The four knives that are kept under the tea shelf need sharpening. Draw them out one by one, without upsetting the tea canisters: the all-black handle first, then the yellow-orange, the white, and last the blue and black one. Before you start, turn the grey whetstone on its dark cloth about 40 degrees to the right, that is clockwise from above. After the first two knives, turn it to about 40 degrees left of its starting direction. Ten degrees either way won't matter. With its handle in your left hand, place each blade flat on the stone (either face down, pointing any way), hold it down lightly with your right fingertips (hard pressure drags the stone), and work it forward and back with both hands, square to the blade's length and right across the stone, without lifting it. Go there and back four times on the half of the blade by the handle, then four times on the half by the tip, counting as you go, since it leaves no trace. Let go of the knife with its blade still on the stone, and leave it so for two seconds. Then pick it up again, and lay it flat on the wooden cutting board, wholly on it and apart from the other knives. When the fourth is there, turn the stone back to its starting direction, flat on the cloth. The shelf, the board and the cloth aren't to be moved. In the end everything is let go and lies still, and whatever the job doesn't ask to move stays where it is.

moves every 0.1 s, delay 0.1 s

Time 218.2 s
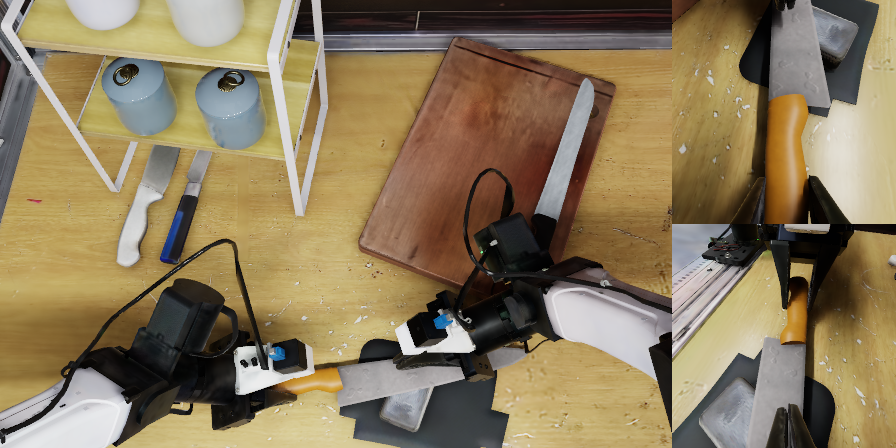C564 R515705300418552474472505596000 L480707291569572511514502401027

L471496481499510498490
L470495482499510498490
R500500500500499501500 L470495482499510498490
L482495483498509497490
L485494487499507498490
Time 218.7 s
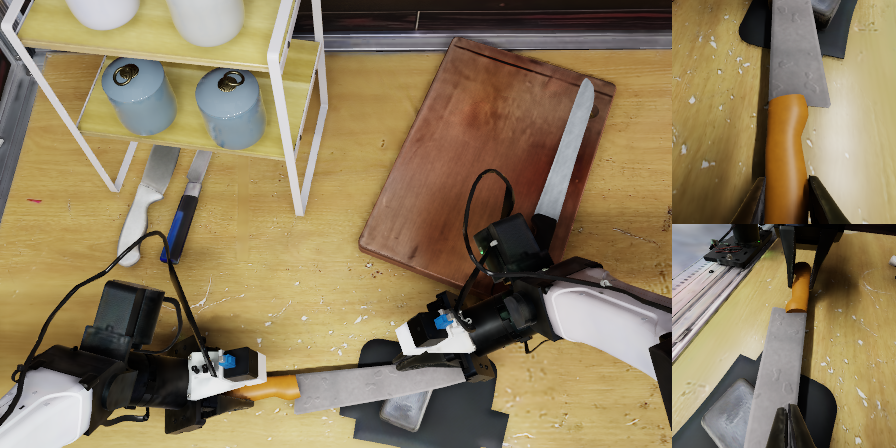C564 R515705300418551473472505596000 L468707289569572509510502401027

L486493492500506498490
L485492496500504498490
R500504501 L488493500499502498490
R500505500 L493494500498502498490
R500506500 L495495501497501498490
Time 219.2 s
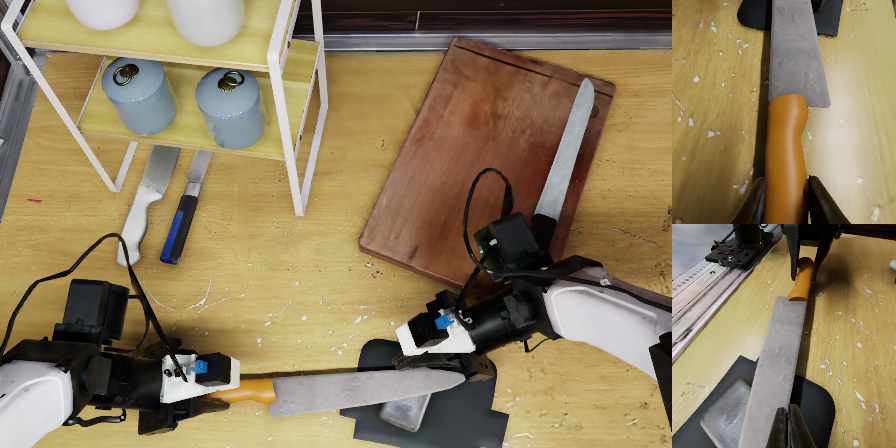C564 R515705300418551473471504596000 L461707289569572508507504400027

R500506501 L496495502497500498490
R500505501 L497495501497499498490
R500508500 L498496502497499499490
R500509500500500501500 L499497503497499499490
R500511500 L499498503496499499490
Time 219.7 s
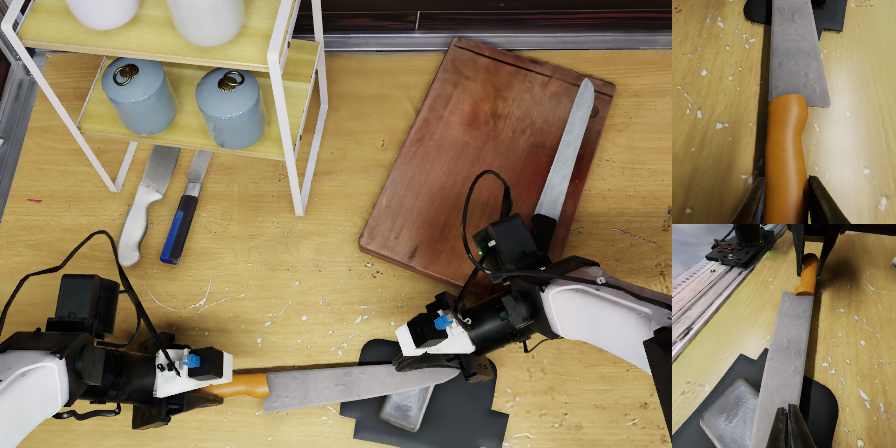C564 R515706300418550472471505596000 L459707291570571508508504400027

R501509499 L499497503497499499490
R501507499 L499496502
R502505498 L499496501
R502505497 L500496501
R502506497 L500496501
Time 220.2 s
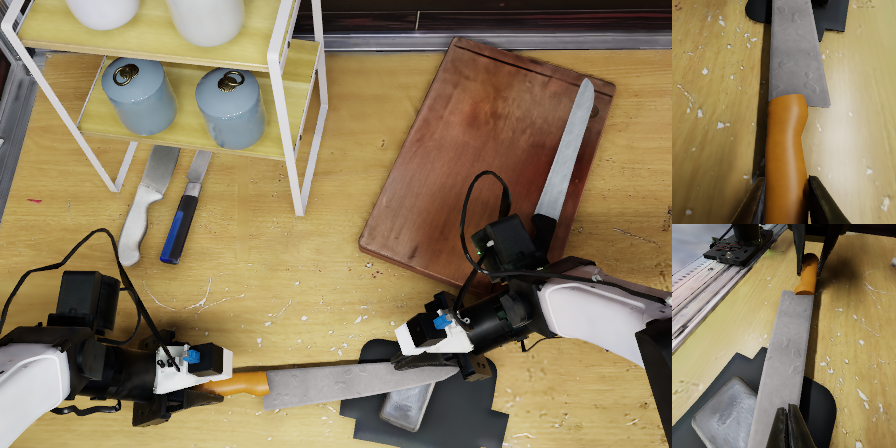C564 R515707301418550473471504596000 L459707292570571507508503400027

R502506497 L500496500
R501505497 L500497499
R501503499 L501499497
L501500497
hold
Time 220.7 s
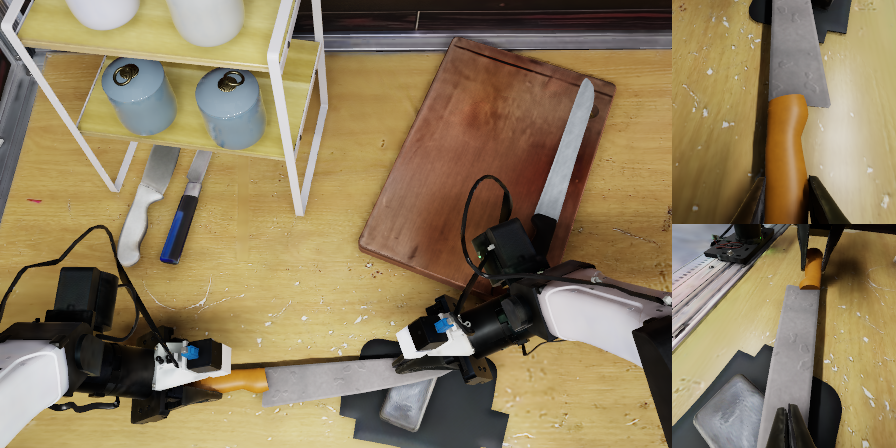C564 R515708300418550472471505596000 L459706292570571507508502400027

hold
hold
hold
R505506495501498497500 L501500498500501500490
R509512490502496493500 L502501497
R513511476502489494500 L504501491500506500490
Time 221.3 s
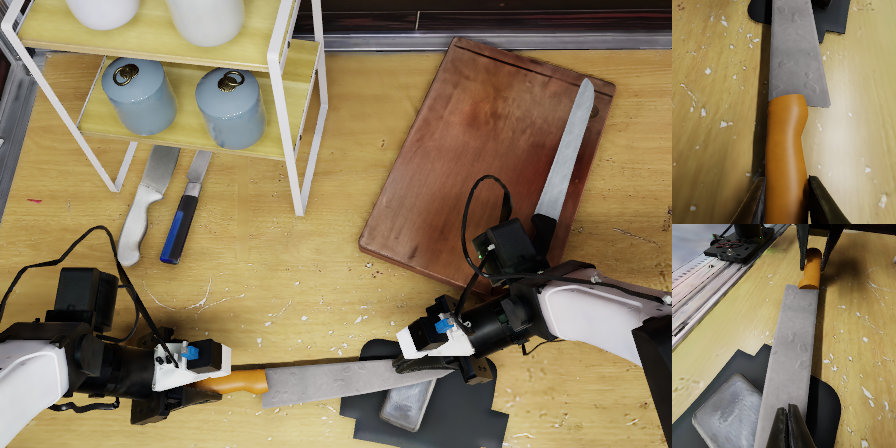C564 R515709300418550472470503595000 L459706292570571507508501400027

R516508463501484495500 L506501485500510500490
R514506465500485496500 L506501484500510500490
R514505460500482495500 L508500481500512499490
R514505454501478494500 L509500479500514499490
R512505460500480494500 L508500482500512499490
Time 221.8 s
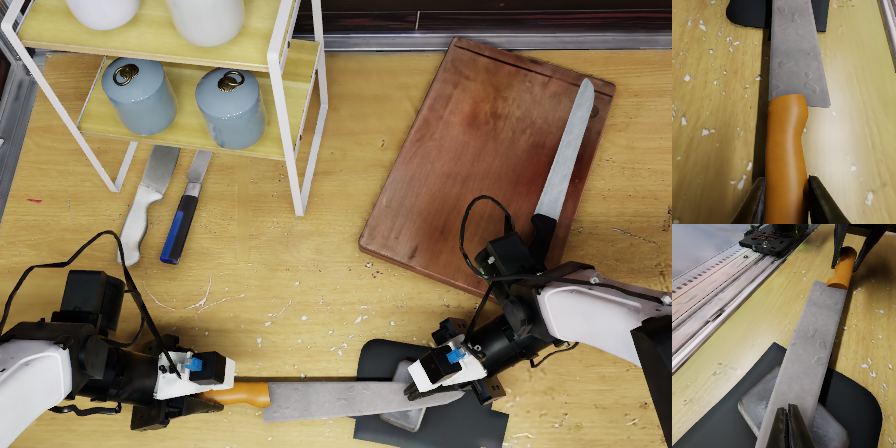C564 R519710289425552459453502588000 L460706288570572500498502400027

R505505485500493495500 L505500492500505499490
R498505511499506495500 L501500503500498499490
R494504530499515496500 L498500511500493499490
R492504543500520497500 L495499516499489499490
R494504538501518497500 L495499515499489499490
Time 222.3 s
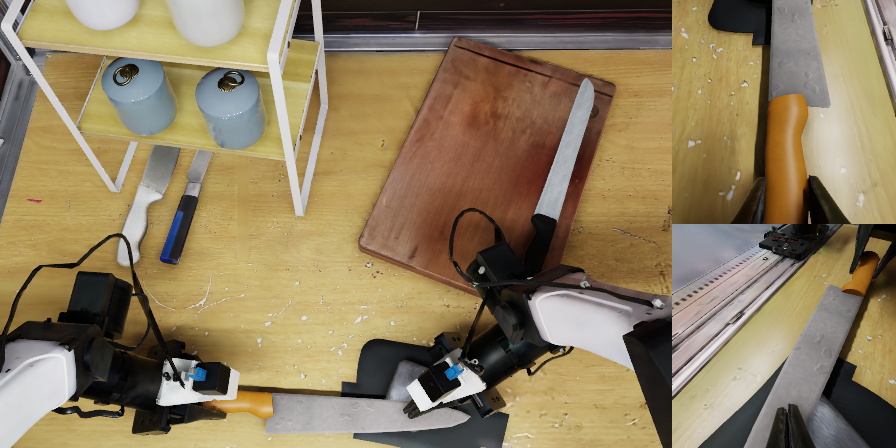C564 R518710288425551458453503588000 L461707287569572499496502400027

R493504541501519496500 L494499518500488499490
R492504543500520495500 L493499520500487499490
R493504540500519494500 L494499519501488499490
R500504513500507495500 L497499509501495500490
R507505487500495496500 L501500498501502500490
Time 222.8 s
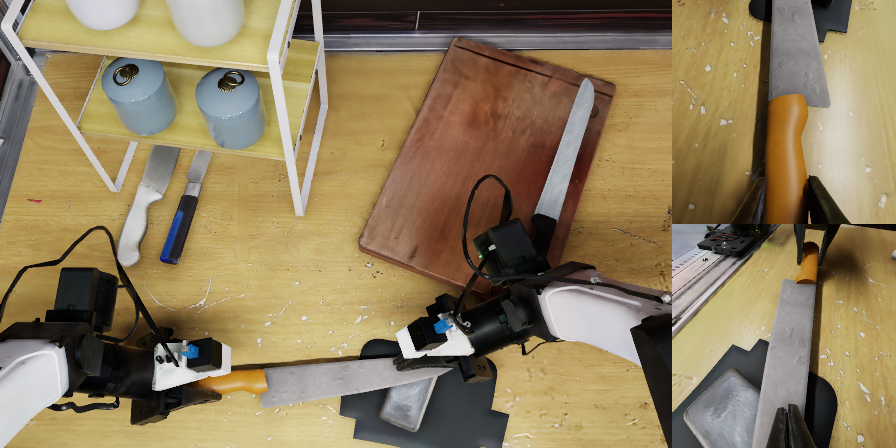C564 R515710302418552475473503596000 L459706292569572507510500400027

R509505479500491496500 L502500494501504500490
R512504467499486497500 L505500488501509499490
R515504459499482496500 L507500483501512499490
R514504463499485496500 L507500484501511499490
R514504458500481494500 L509500481500513499490
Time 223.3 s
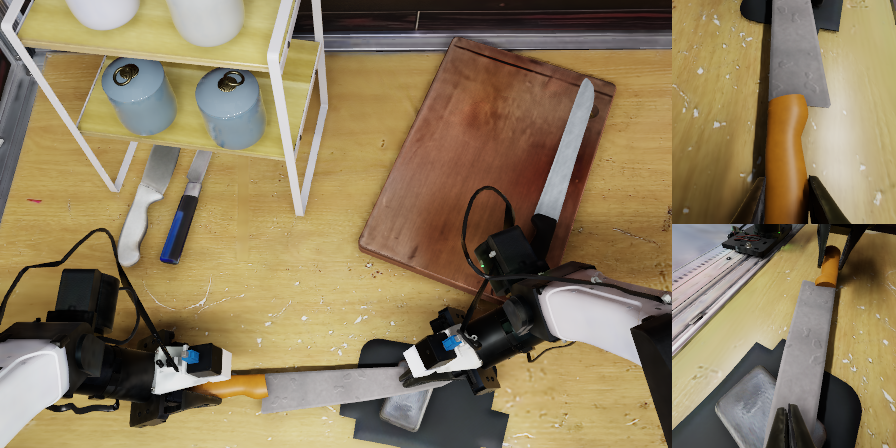C564 R518710293421551465460502592000 L459707290570572503503501400027

R514505454501477494500 L511500478500515499490
R512505460501480493500 L509500481500513499490
R505505487501493494500 L505499492500505499490
R498505513500506495500 L501499503500497499490
R494504532500515496500 L498499511500492499490
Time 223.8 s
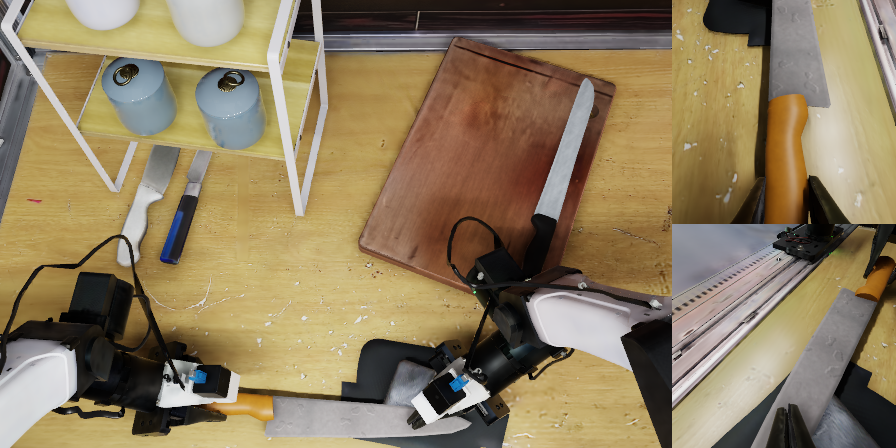C564 R519710284428551453447503585000 L461707286570572497493502400027

R491504544500520497500 L495499516500488499490
R493504541501518496500 L495499515500489499490
R492504543501519496500 L494499518500488499490
R491504546501521495500 L493499519500487499490
R493504543501520494500 L493499519500488499490
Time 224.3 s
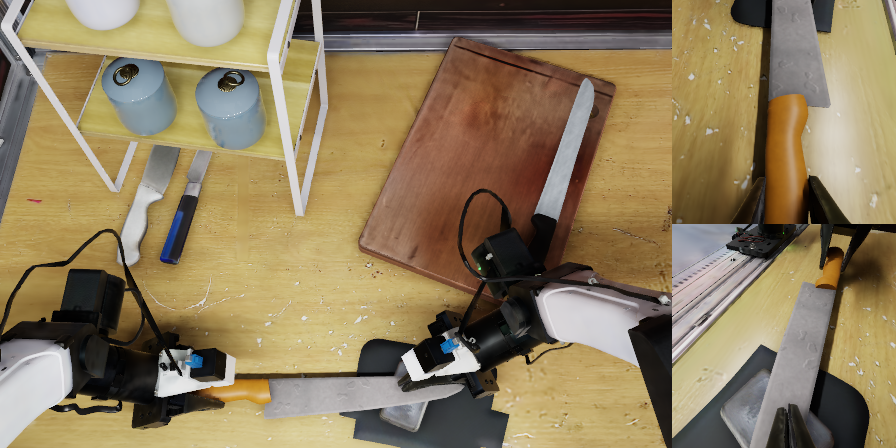C564 R516710298419551470467503594000 L459707291569572505506501400027

R500504516500508495500 L497499508501495500490
R507505488500495496500 L501499497501502500490
R509505479500491496500 L503499494501505500490
R512504467499486496500 L505499488501508500490
R515504459499483496500 L507499483501512499490
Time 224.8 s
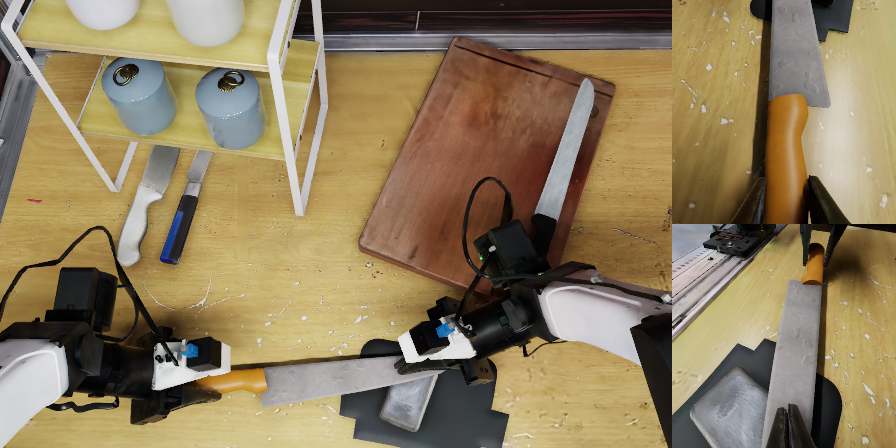C564 R516710299419551472468502595000 L459707292569572507509500400027

R514504464499485496500 L507499484501511499490
R514504459500481494500 L508499481501513499490
R514505453501477493500 L510499479501515499490
R512505460501480493500 L509499482501513499490
R505505487501493494500 L505499492500505499490
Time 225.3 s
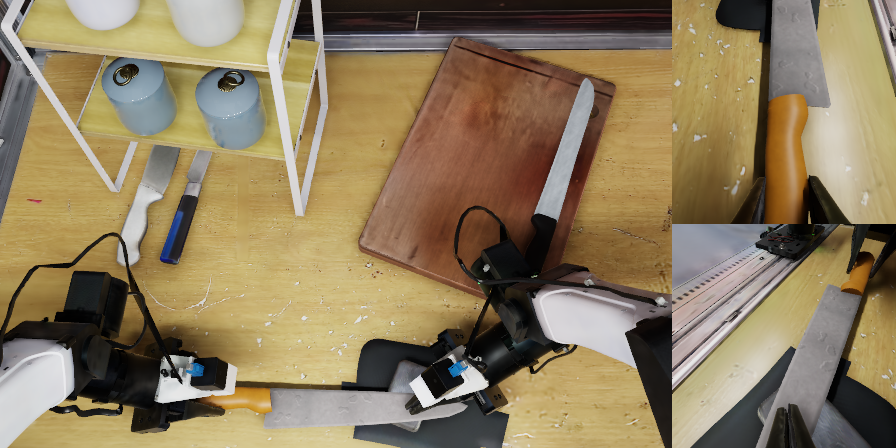C564 R519710286426551456450502587000 L461707287570572498496502400027

R498505513501506495500 L501499503500498499490
R494504532500515496500 L498499511500492499490
R492504544500520497500 L495499517500489499490
R494503541501518497500 L495498516500489499490
R493504543501519496500 L494498518500488499490
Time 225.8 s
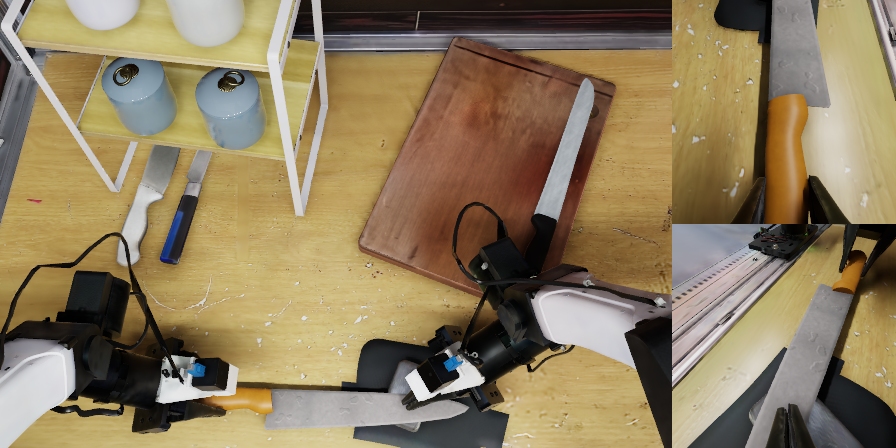C564 R517710292422551464459503591000 L460707289570572501500501400027

R491504545501521495500 L493499520500487500490
R492504541500519494500 L493499520501487500490
R499504515500507495500 L497499509501495500490
R507505488500495496500 L501499498501502500490
R508505482500492496500 L502499495501504500490
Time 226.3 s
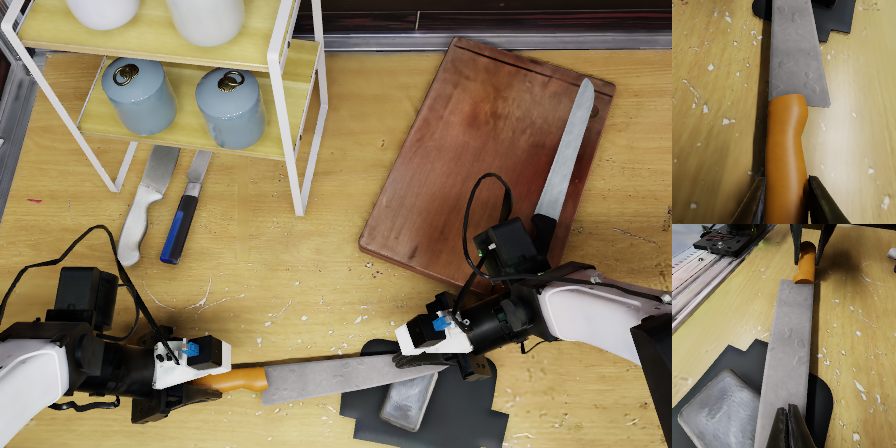C564 R515710301418552475472503596000 L459707292569572507510500401027

R512504469499487496500 L504499489501508499490
R515504461499483496500 L506499484501511499490
R514504466499485496500 L506499485501510499490
R514504461500482494500 L509499482501513499490
R513505455501478493500 L511499479501515499490
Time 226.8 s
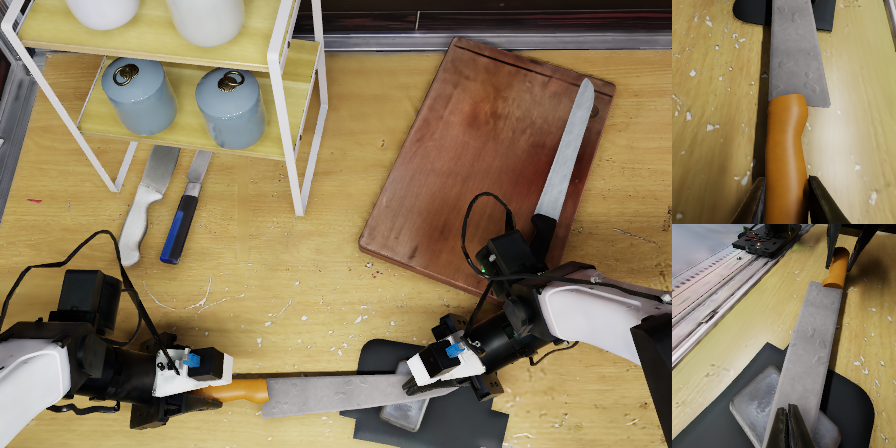C564 R518710291423551462458502591000 L460707289570572502502501400027

R511505463501482494500 L509499483501512499490
R504505490501495494500 L505499493500504499490
R498505514501507495500 L501499503500498499490
R496505518500509495500 L500499505500497499490
R495504524501511496500 L499499508500494499490
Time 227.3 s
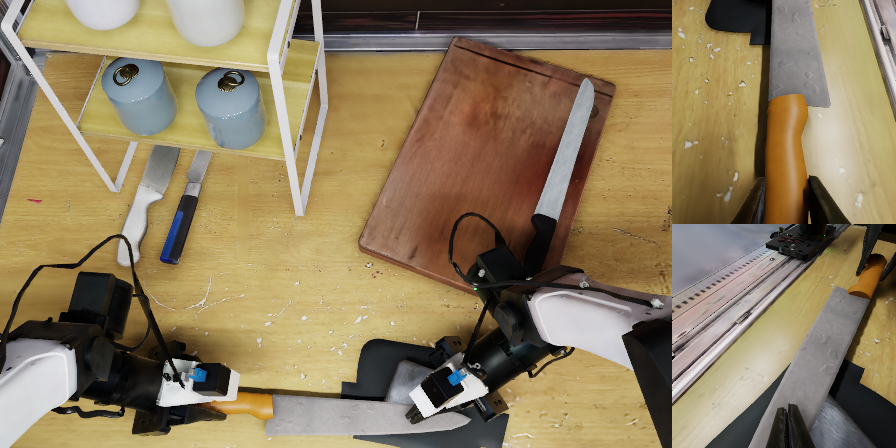C564 R518710286427551455450503586000 L461707286570572497494501400027

R497504527501512496500 L498499510500493499490
R497504528501512496500 L497499512500492499490
R498505525501511496500 L496499511500492499490
R498505521501510495500 L497499509500493499490
R498504518500508495500 L498499508500495499490
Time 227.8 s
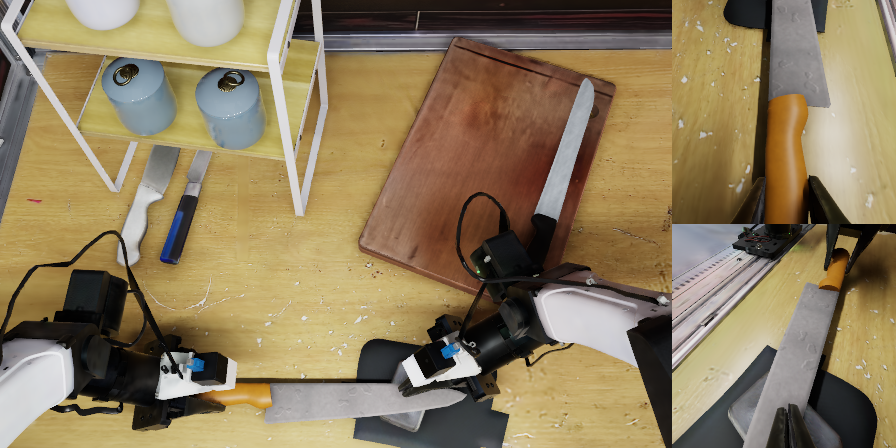C564 R517710294421551465461503592000 L460707289570572501501501400027

R499504515500507496500 L498499507501495500490
R499503514500507496500 L497499507501495500490
R499502514500507497500 L497499508501495500490
R499502513500506497500 L496500508501495500490
R499502511500505497500 L497500507501496500490
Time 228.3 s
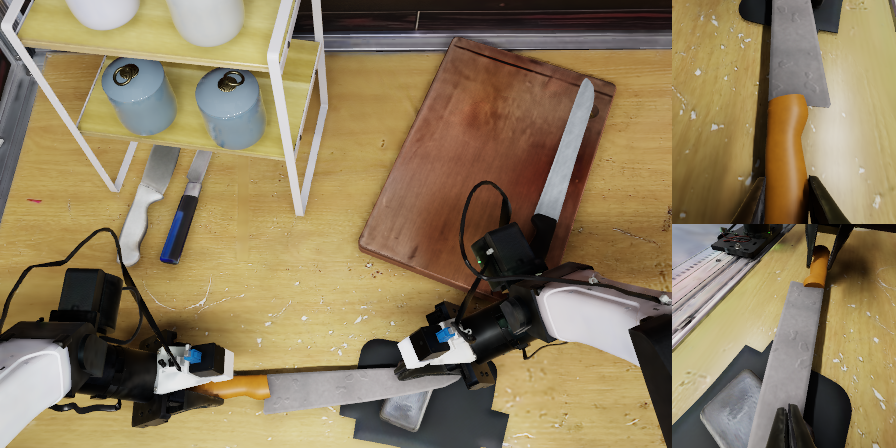C564 R516710298419551471468503595000 L460707291570572504507500400027

R500502507499504497500 L497500505502497500490
R500502505500503497500 L498500504
R501503504500502497500 L499500503
R501503503500502497500 L499500502
R502503503500502497500 L499500502
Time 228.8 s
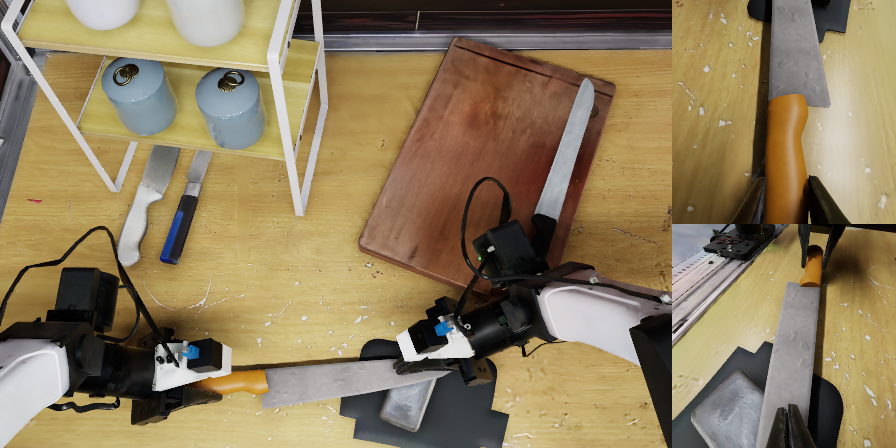C564 R515709300418551473470504595000 L459707292569572507509501400027

R502503502500502497500
R501502502
R501502501
hold
hold
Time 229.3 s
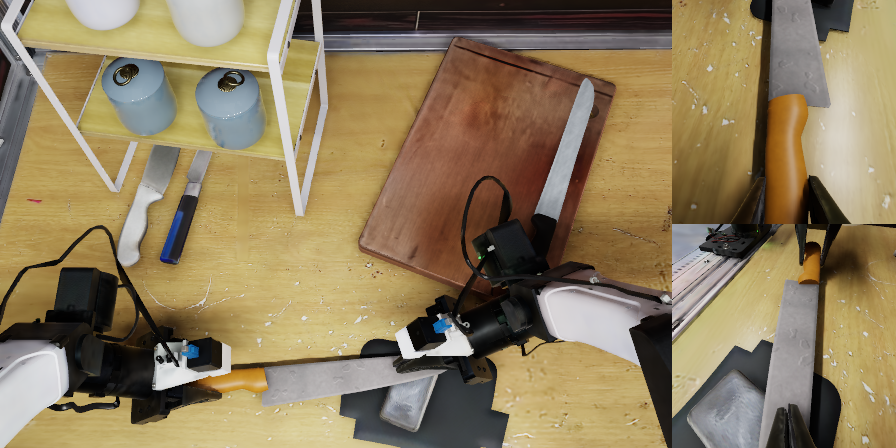C564 R515710300419552473472505596000 L459707292569572508509501400027

hold
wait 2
R504491500501502498500
R506481500501504497500
R515471500501506496500 L501501498
R523463499499508497500 L501502496500501498490
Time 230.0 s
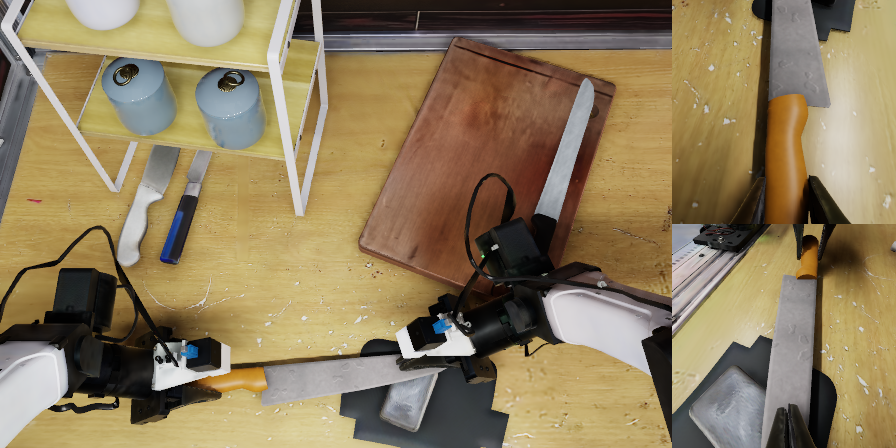C564 R518707302420556478475502597000 L459707292569572508510502401027

R527463497497508497500 L501503495
R532469494496508497500 L501505494500501497490
R534473492496507497500 L502507493500501496490
R535474493498506498500 L502509492500502495490
R534476493499505499500 L502508492500502496490
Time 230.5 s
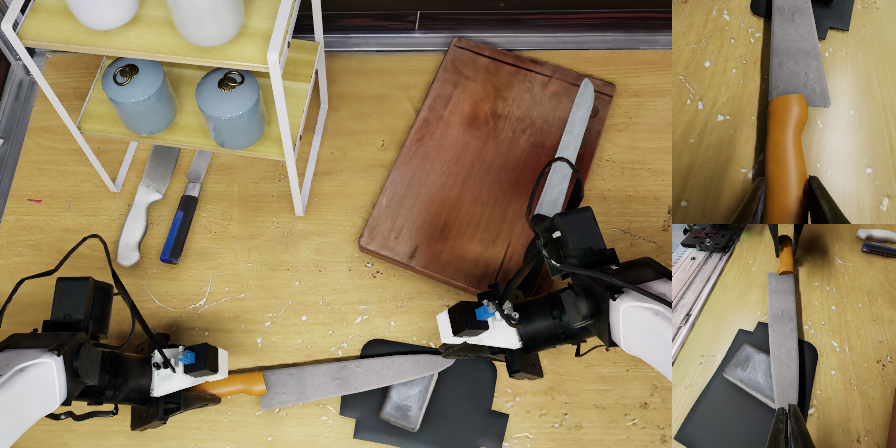C564 R533697302423563490492505600000 L458709290571570509512501401027

R531478494500503499500 L502507494501503496490
R526481494500502500500 L502505495501503497490
R520482494500500501500 L502505495500503497490
R513483494501499502500 L502504496500503498490
R510484495502499503500 L502503495
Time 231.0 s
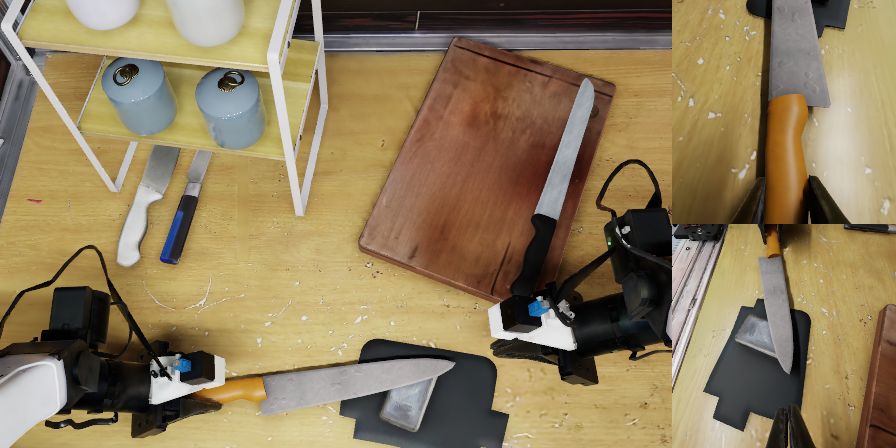C564 R545694301426567495500507600000 L458710290573568510512501401027

R508485496502499503500 L502502496
R507485498502499503500 L502502496
R505485499502499503500 L502502496
R504485499503500504500 L502502496
R504486499502500504500 L502502496
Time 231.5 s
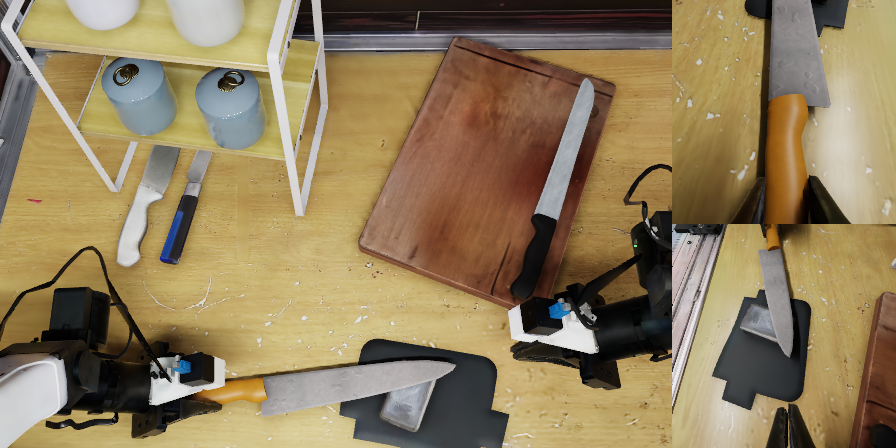C564 R550693300427568496502507600000 L459711289574567509511502401027

R504486499502500504500 L502501497
R501487499502499504500 L501501497
R498487500502499504500
R496487501503498504500
R495487501503499505500
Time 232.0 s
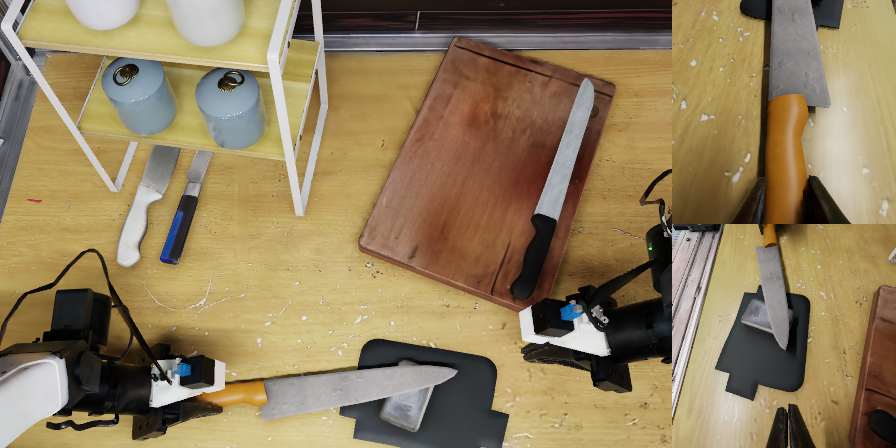C564 R552692299428569497503508600000 L459711289574567508510501400027

R495487502503499505500
R495487502503499505500
R495488502502499505500
R495491501501499505500
R496494500500500504500
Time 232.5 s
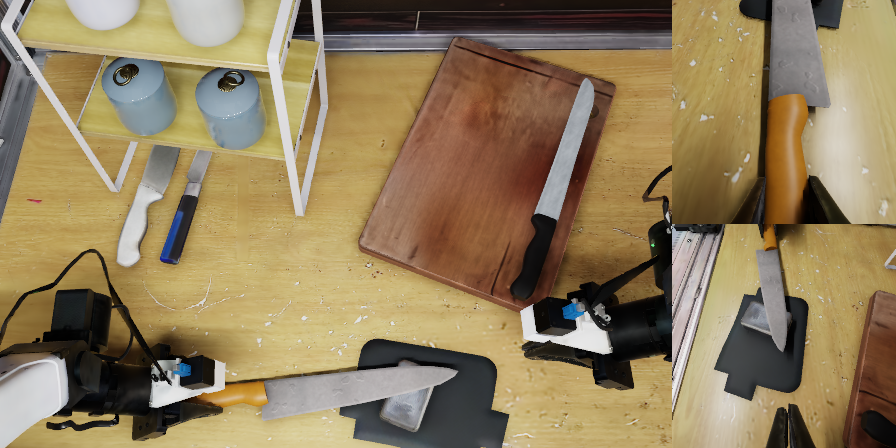C564 R552690300427568498502505600000 L459711289574566508510501400027

R497497500
R499498500
hold
hold
hold
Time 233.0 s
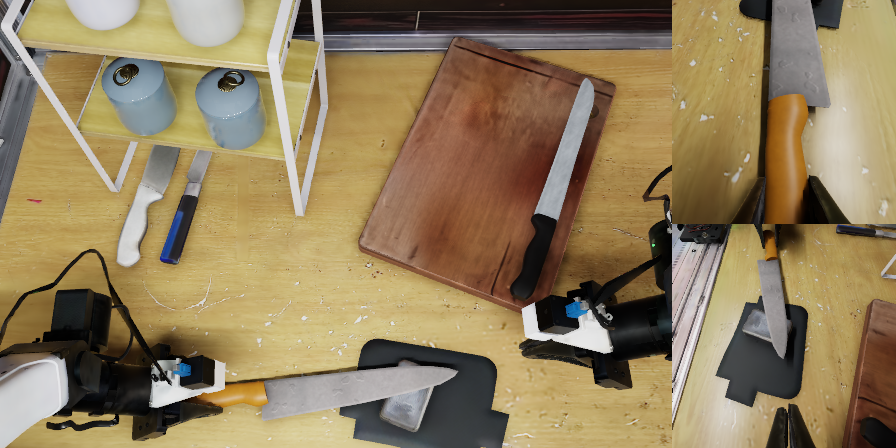C564 R551689300425566498502505600000 L459711289574566508510501400027

L500500500500499500527
L500500500500499500527
L500500501500500500523
hold
L498501501
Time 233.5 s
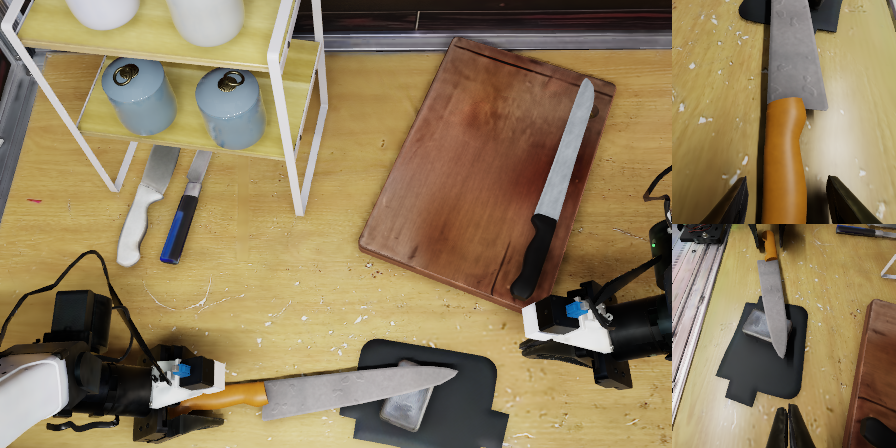C564 R551689300425566498502505600000 L459711288575565508510501400053

L498501501
L498501501
L499501501
L499501501
L499502501
L498502502
L498503501
L499503501
L499501502
L499501502
L499501502
L499501502
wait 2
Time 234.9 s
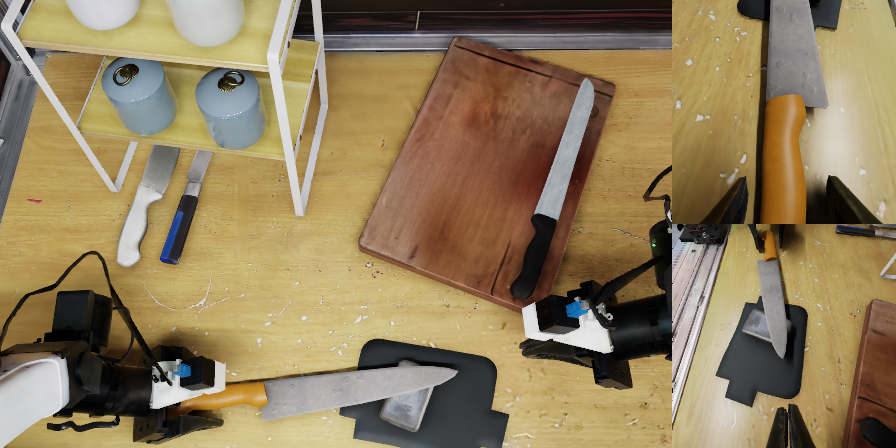C564 R551689300425566498502505600000 L459711288575566507510500400053

hold
hold
hold
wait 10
R509501499500504498500 L500500500500499500460
R518501497499509497500 L500500500500499500460
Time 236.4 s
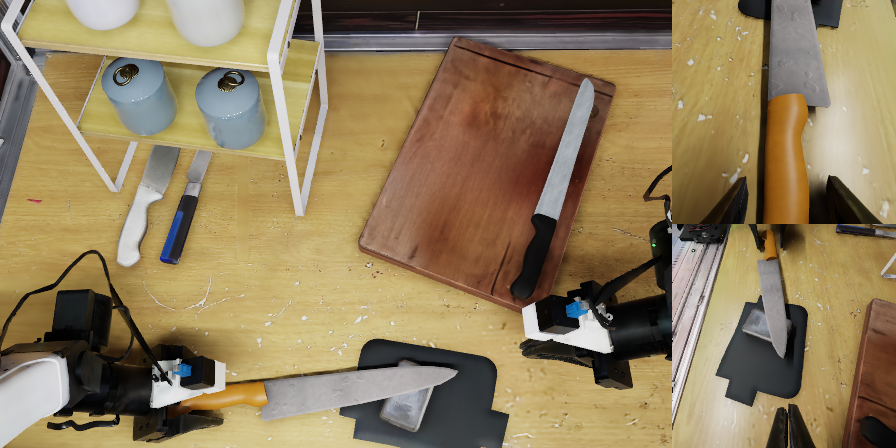C564 R552689300425566499503505600000 L459711289575566508509501400033

R525501495498513495500 L500500500500499500467
R525504490495514495500 L500500500500500500474
R515506488493509497500 L500500500500500500474
R506508489493504499500 L500500500500500500474
R500507491494501500500 L501490500
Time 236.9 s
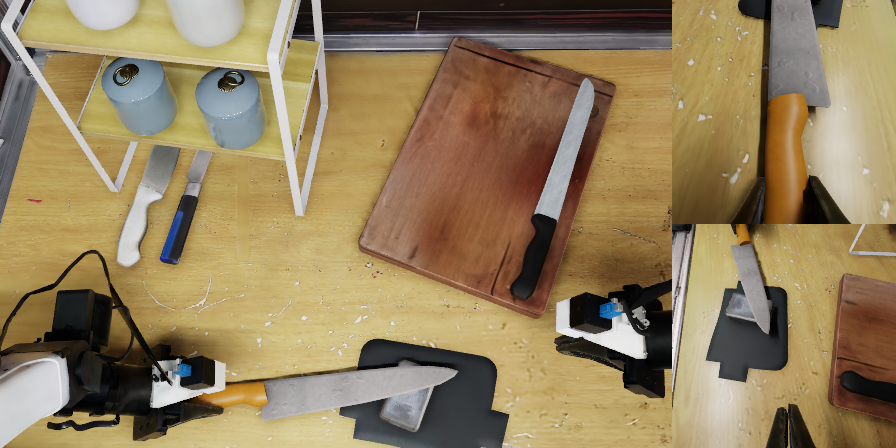C564 R561687301430570512518502598000 L459711289575566508509501400027

R498507492494501501500 L502480501
R498507492495500501500 L507467504500497500490
R498506492495500501500 L513457507499495498490
R498505494496500501500 L515463504497495497490
R499503497497500500500 L520467507495493496490
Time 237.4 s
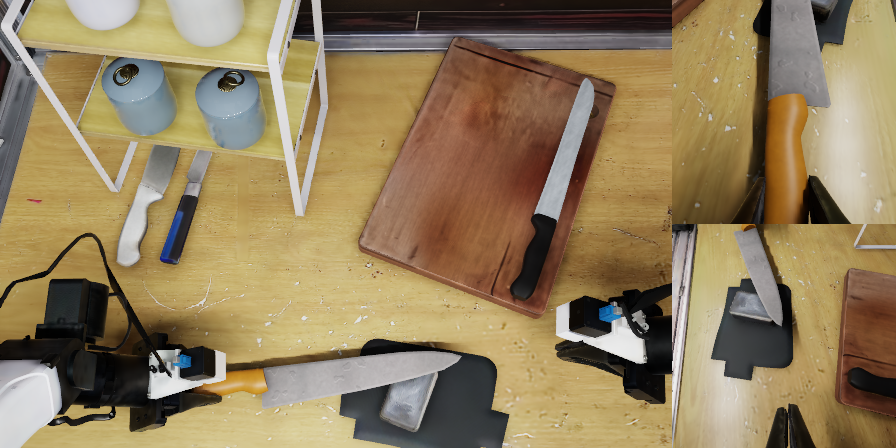C564 R561688299430571510518505598000 L461701292573567513512507401027

R499502498 L525471510494490497490
L530468515495489497490
L534471526499485497490
L536476534500482496490
L537481537502481496490
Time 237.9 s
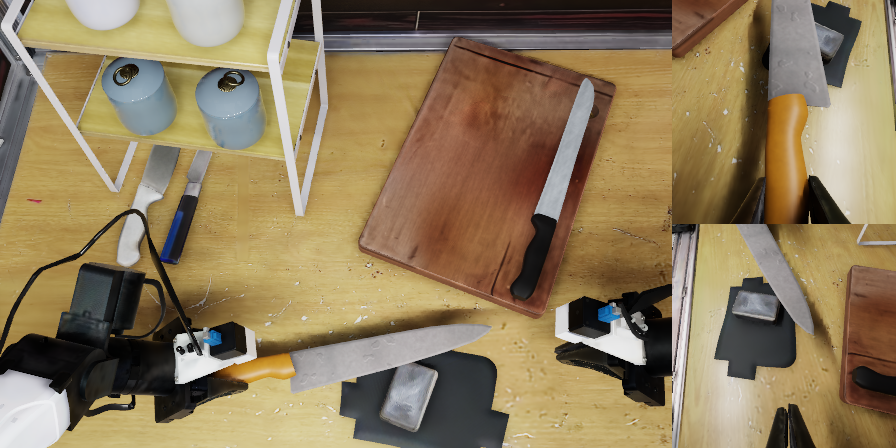C564 R561689298430571509519507598000 L470695293571569514519500402027

L538483542503480496490
L541482546505479496490
L542480548507479496490
L543478549508479495490
L544476550509479494490
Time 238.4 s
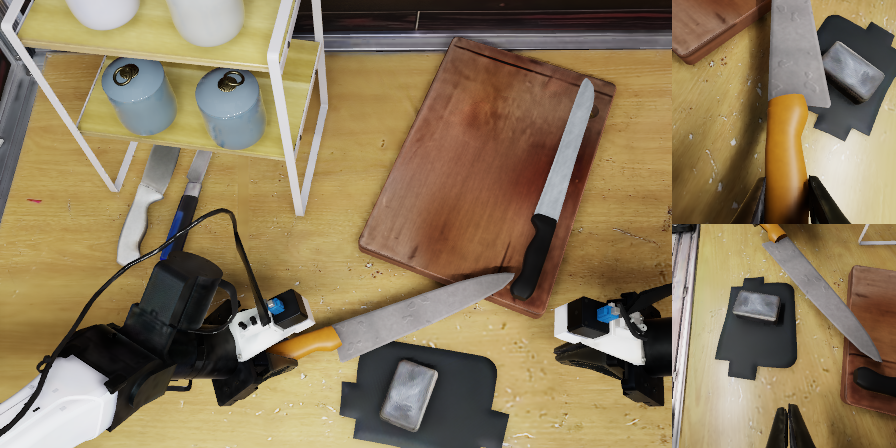C564 R561689298430571508518507598000 L486696301563574524538497408027

L544476549509480494490
L545475548509480494490
L546475547509480494490
L546475546509480494490
L546476545508480494490
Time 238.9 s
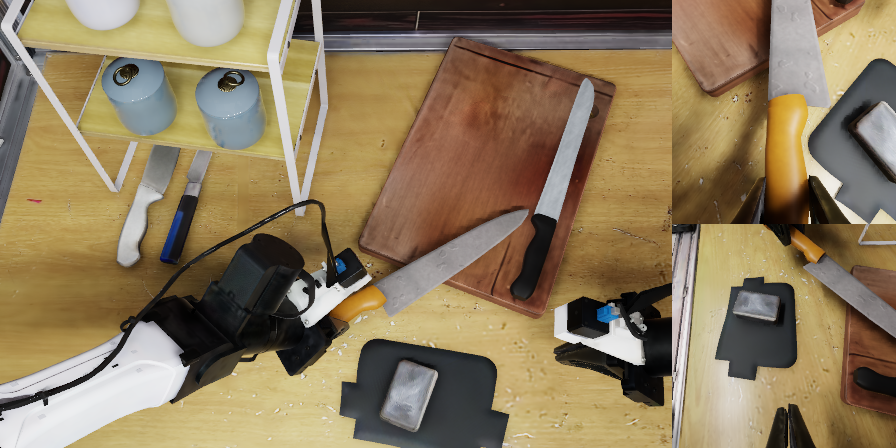C564 R561689298430571508518507598000 L500696311555576535554499416027

L545476544508480494490
L544477542508481494490
L544479540507481494490
L543481538506481495490
L541483536505481495490
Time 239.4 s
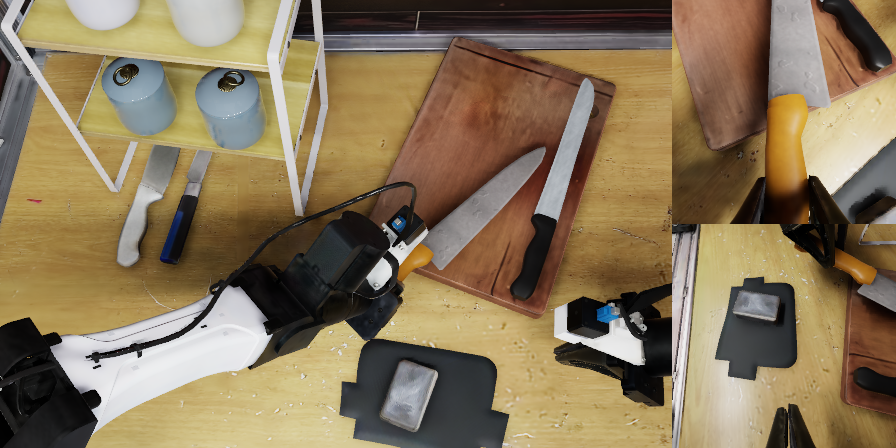C564 R561689298430571508518507598000 L519694324546575547570502429027

L540484535505481496490
L539485534505481496490
L538486533505481496490
L535489530505482496490
L529492526505484497490
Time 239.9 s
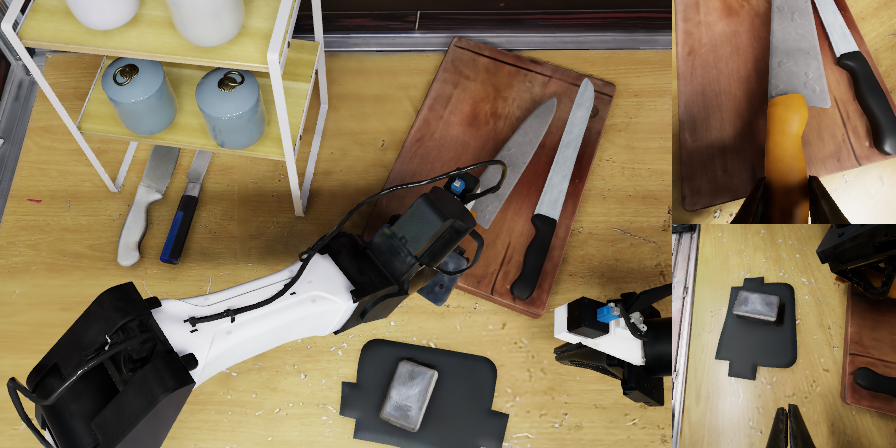C564 R561689298430571508518507598000 L535694334537575555582502443027

L524493523505486497490
L519493519505487498490
L514492515505490497490
L513491513505491497490
L512491513506493497490
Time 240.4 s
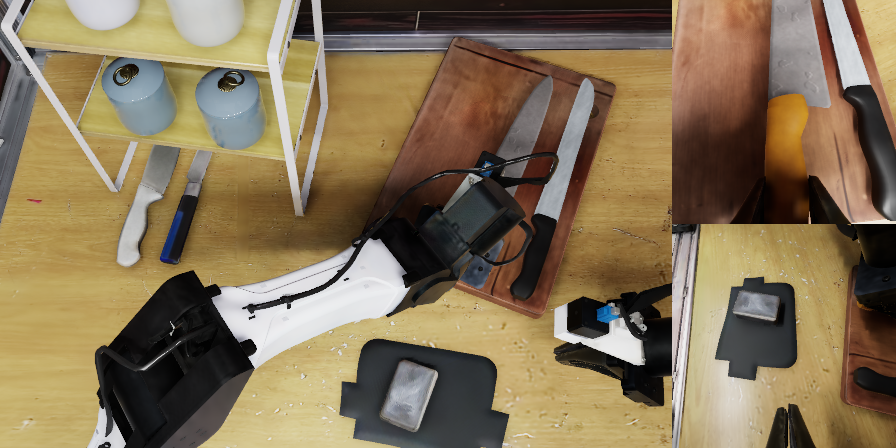C564 R561689298430571508518507598000 L541696339530575558588502453027

L514491514506493497490
L514491513506494497490
L514492512506494497490
L514491511506494497490
L513491511506494497490
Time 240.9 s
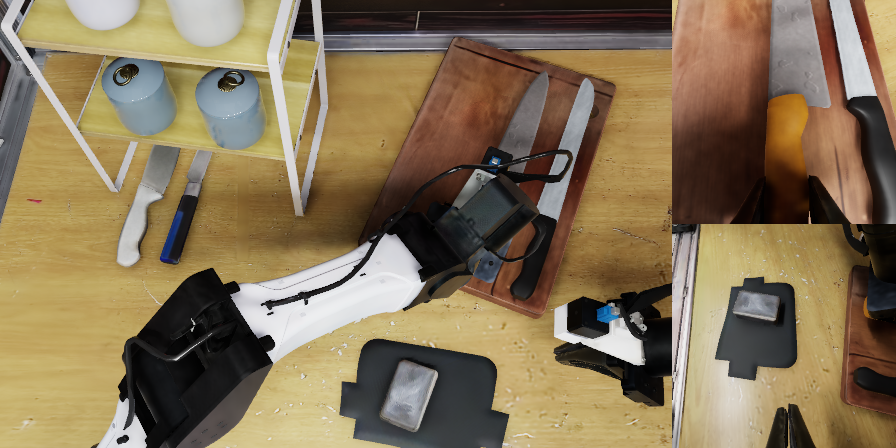C564 R561689298430571508518507598000 L544697341527576560590502456027

L511490509507495497490
L509489508507496497490
L507488508507497497490
L507488508506497497490
L507488508506497497490
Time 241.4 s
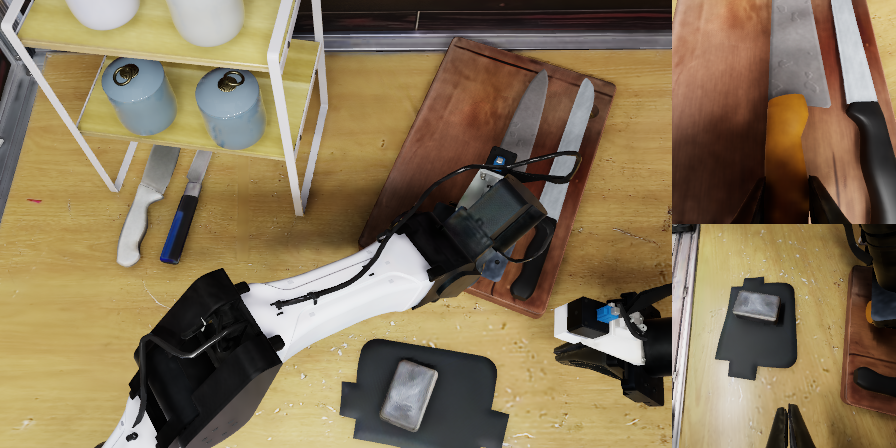C564 R561689298430571508518507598000 L545698341526576560591502458027

L507488508506497497490
L507489507506497497490
L507491505505498497490
L506494504503499497490
L504496503
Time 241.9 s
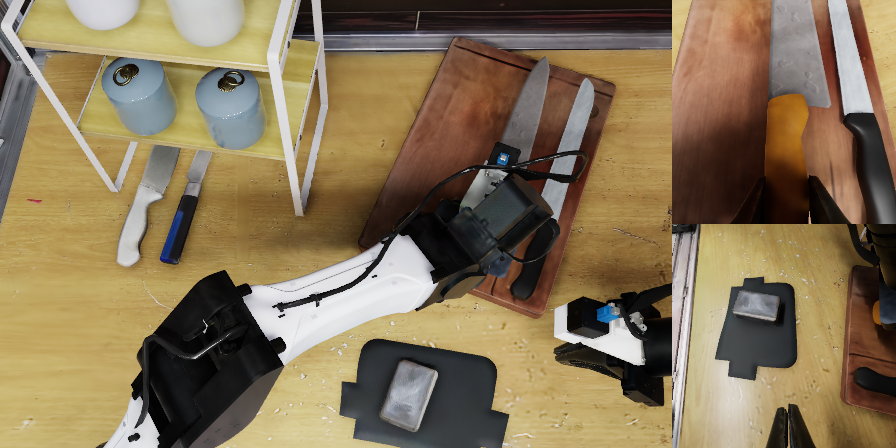C564 R561689298430571508518507598000 L547695343526572564592503460027

L502498502
hold
hold
hold
hold
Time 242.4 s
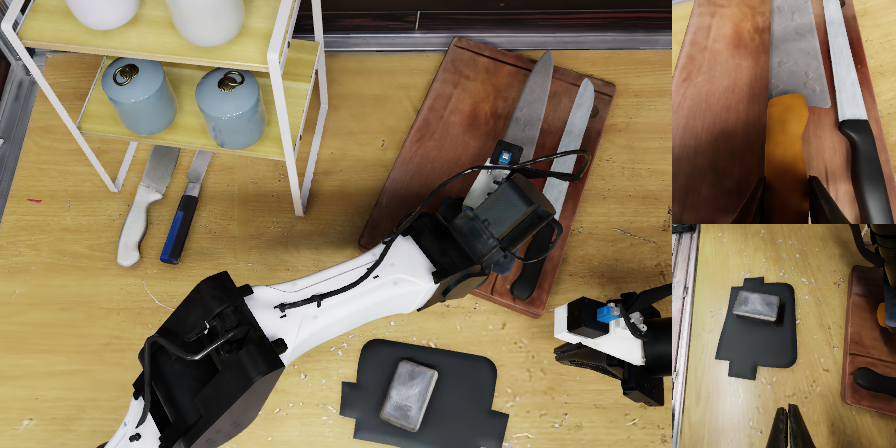C564 R561689298430571508518507598000 L548695343527571565592502460027

L500510502
L501518502
L501521503
L499524501
L497522500
L497520499
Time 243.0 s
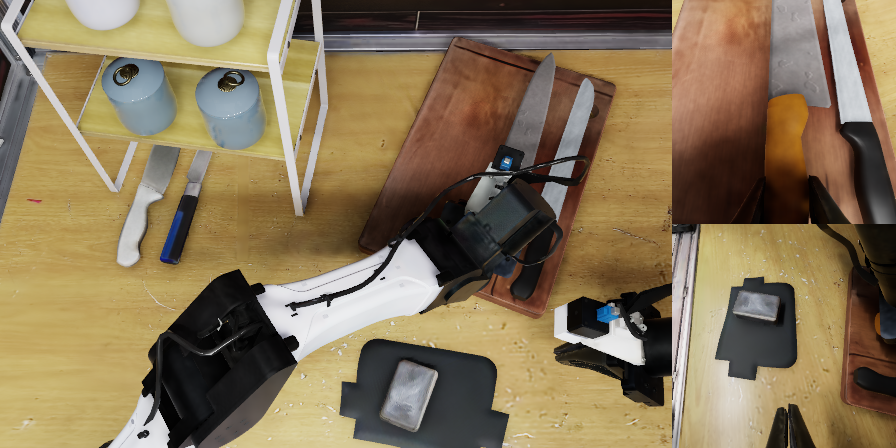C564 R561689298430571508518507598000 L549699344528570565592501460027

L496519499
L496518499
L495519498
L495519498
L494520497
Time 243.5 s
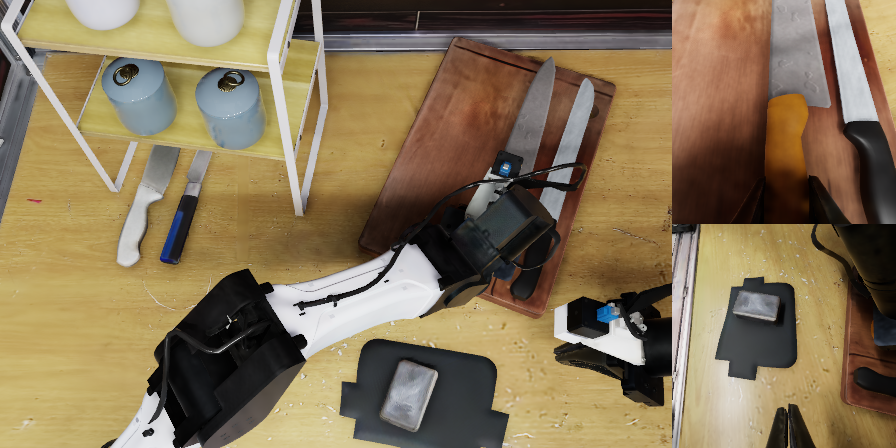C564 R561689298430571508518507598000 L550702345528570566592500460027

L494518497
L494515497
L494513498
L495511497
L494511497
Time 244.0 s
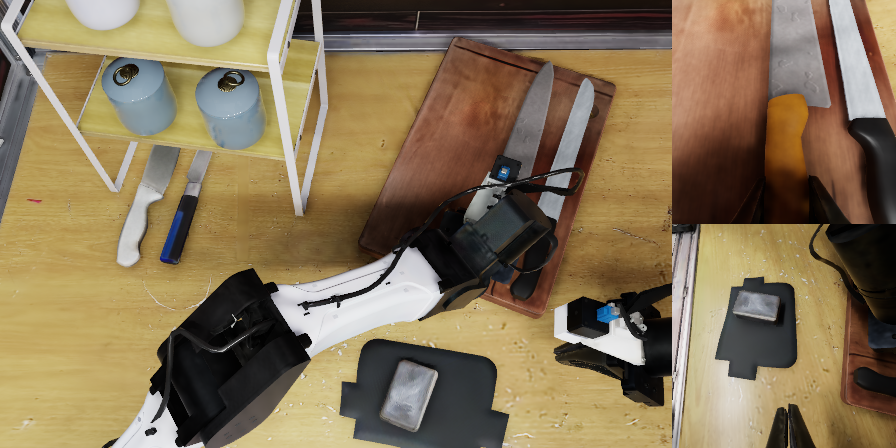C564 R561689298430571508518507598000 L550704345528570566592500460027

L494511497
L495510497
L497506498
L498503499
L498502499
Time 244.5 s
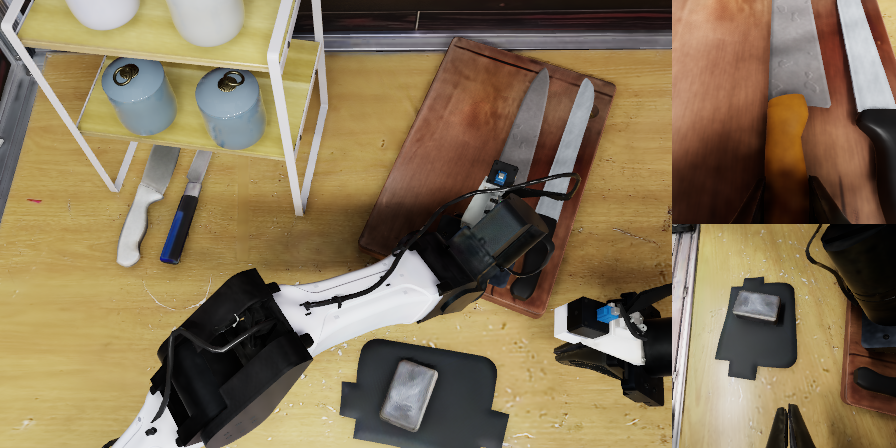C564 R561689298430571508518507598000 L549707344527571565592501460027

hold
hold
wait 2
R500500500500500500540 L500499500500500499527
R500500500500500500540 L500499500500500499527
R500500500500500500540 L500499500500500499523
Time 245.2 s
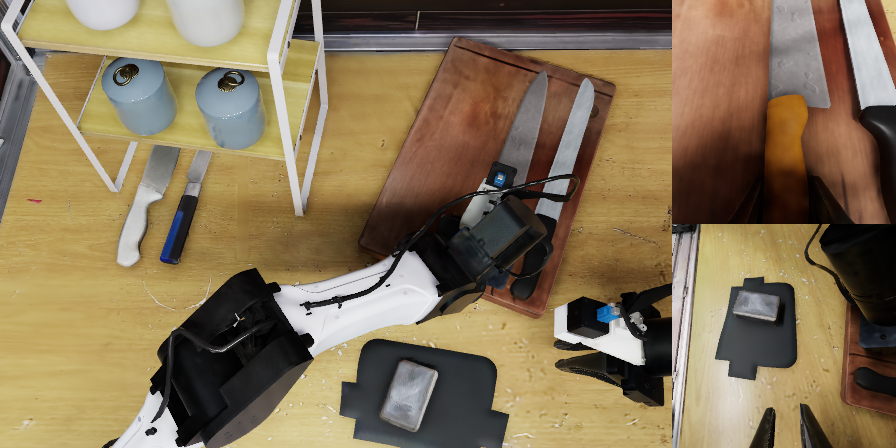C564 R561689298430571508518507598039 L549706344528570565592500460052

R500500500500500500537 L498502498
R500500500500500500529 L497503498
R500500500500500500511 L497502498
L498501498
L498501498
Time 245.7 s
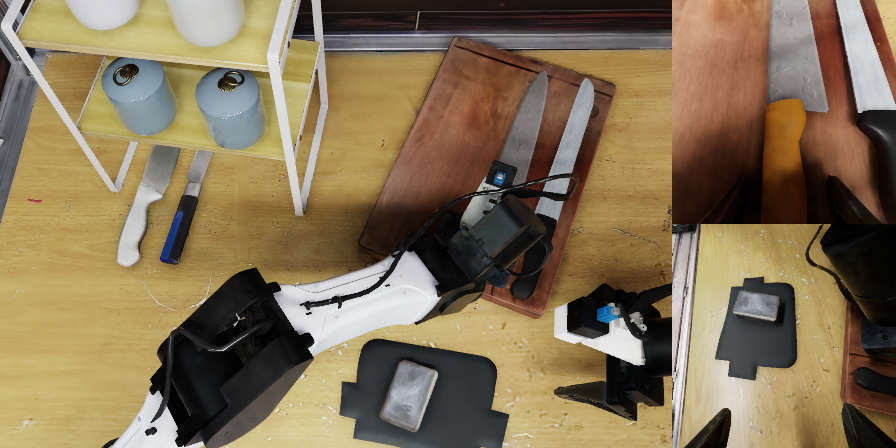C564 R561689298430571508518507598076 L549707344528570565592500460053

L498500499
R500500500498504499500 L499500499
R500500501497507498500
R501500501495513497500 L498488498
R502500503494517495500 L497477496
R503500504493520494500 L489467490
